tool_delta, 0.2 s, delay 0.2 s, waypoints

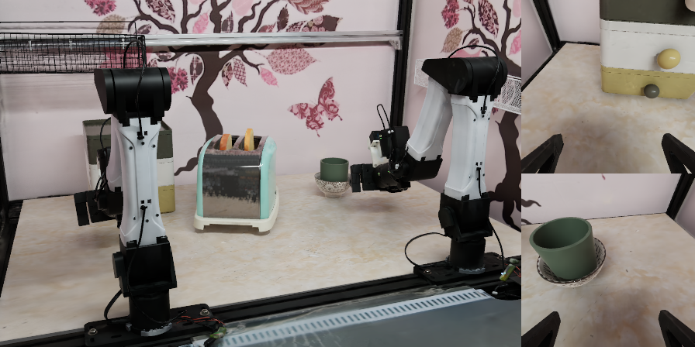R 278 416 1348, -20 40 90, 98 2 20, 95. L -329 407 1128, -38 38 85, 91 -3 42, 94. Camera 488, 0 28 96, 100 0 0

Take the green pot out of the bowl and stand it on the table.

R518498497503484496480
